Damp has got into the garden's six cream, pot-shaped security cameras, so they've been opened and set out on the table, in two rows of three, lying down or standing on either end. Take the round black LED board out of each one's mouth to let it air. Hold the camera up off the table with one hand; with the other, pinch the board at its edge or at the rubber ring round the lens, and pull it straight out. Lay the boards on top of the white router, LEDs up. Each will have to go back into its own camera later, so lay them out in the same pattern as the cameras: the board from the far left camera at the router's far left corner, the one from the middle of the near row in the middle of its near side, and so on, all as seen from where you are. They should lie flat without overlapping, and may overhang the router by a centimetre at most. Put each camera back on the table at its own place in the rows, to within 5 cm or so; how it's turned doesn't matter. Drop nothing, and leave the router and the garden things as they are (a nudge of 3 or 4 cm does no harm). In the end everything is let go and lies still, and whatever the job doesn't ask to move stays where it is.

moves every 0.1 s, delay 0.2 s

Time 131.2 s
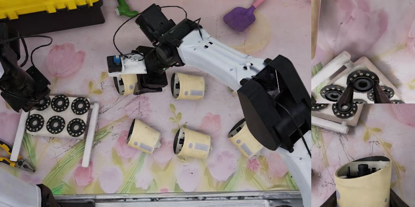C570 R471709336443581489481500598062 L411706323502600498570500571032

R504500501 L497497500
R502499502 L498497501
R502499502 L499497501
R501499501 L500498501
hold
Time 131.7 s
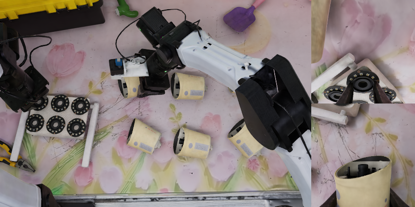C570 R472710336445583489482502598062 L409705323500600499569501572032

R501498501
R501499501
R500499501
R500498501
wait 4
R500498501
hold
R500498501
hold
R499498500500500500532 L500500500500500499514
R499498500500500500532 L500500500500500499508
R499498501500500501527 L500500500500500499507
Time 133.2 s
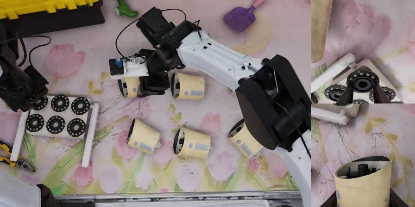C570 R472710336446583489483501598065 L409705323500600499569501572032

R497496501
R496496500
R495496499500499503500
R495496499500499503500
R502478501 L497481500
R509460502 L493461500
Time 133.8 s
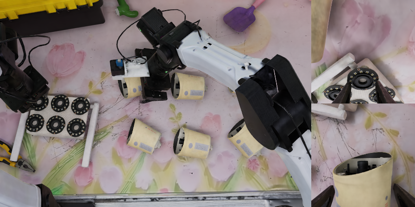C570 R473711336447584489483502599092 L409705323501600499569500573039

R520446501 L479451501
R530436501 L468451499
R532447498 L469468492496502500500
R528465495 L478483489494503499500
R522484492499497499500 L488494489493505499500
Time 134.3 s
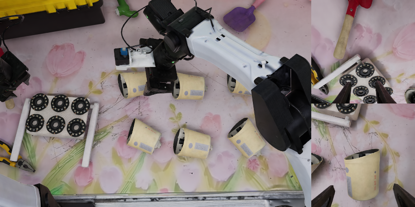C570 R480695338445583491485501599092 L399688326499600505566497575039

R518496489497497498500 L491498492494504499500
R516500488497497498500 L492500495495503499500
R515497490498497499500 L492500497496503499500
R514493492 L492501499496502499500
R513491494 L492501500497502499500
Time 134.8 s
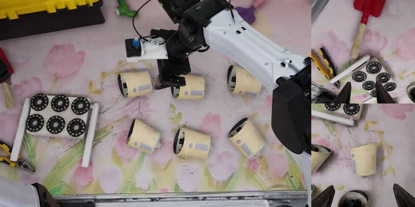C570 R485691337446583489484502599092 L395684324500600502568499574039

R513492493 L493501500497502499500
R511494493 L494502499497502499500
R509496493 L497503500497502499500
R506497493 L499505500497501499500
R505498493 L500506500497501499500
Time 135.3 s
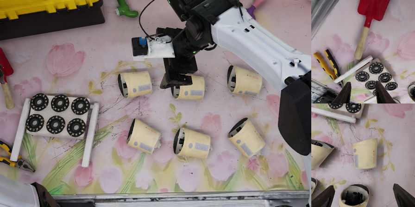C570 R488689337445583490483501599092 L392683324500600502568499573039

R505498493 L500505500
R504497495 L500505501
R502497497 L500505501
R501499499 L500502500
hold
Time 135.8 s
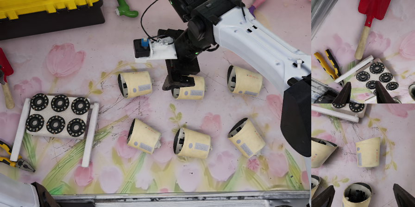C570 R489688336445583489482501598092 L392684324501600499568500573039

hold
hold
hold
hold
hold
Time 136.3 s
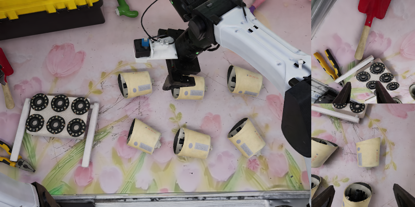C570 R489688336445583489482501598092 L392684324501600499569500573039

hold
hold
hold
hold
hold
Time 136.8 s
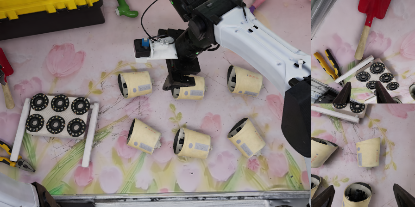C570 R489688336445583489482501598092 L392684324501600499569500573039

hold
hold
hold
hold
hold
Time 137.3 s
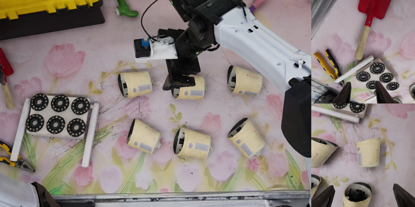C570 R489688336445583489482501598092 L392684324501600499569500573039

done
